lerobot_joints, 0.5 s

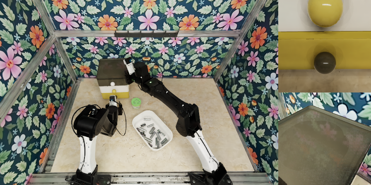R joints 39 143 141 -17 1 -1, 556 137 251, 74 59 -33, 62 -78 1, 0. L joints -17 121 38 66 -19 -5, 467 223 43, 96 5 -28, 5 -100 -1, 55. Camera -115 62 884, 63 -1 -78, -1 -100 0
{"right_j1.pos": 39.1, "right_j2.pos": 142.9, "right_j3.pos": 141.4, "right_j4.pos": -16.6, "right_j5.pos": 0.7, "right_j6.pos": -0.9, "right_grip.pos": 0, "left_j1.pos": -16.5, "left_j2.pos": 121.0, "left_j3.pos": 38.4, "left_j4.pos": 65.8, "left_j5.pos": -18.5, "left_j6.pos": -5.1, "left_grip.pos": 63}

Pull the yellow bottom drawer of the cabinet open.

{"right_j1.pos": 39.4, "right_j2.pos": 145.4, "right_j3.pos": 135.8, "right_j4.pos": -9.2, "right_j5.pos": 0.6, "right_j6.pos": -0.7, "right_grip.pos": 0, "left_j1.pos": -14.4, "left_j2.pos": 127.3, "left_j3.pos": 50.5, "left_j4.pos": 61.1, "left_j5.pos": -17.5, "left_j6.pos": -4.7, "left_grip.pos": 63}
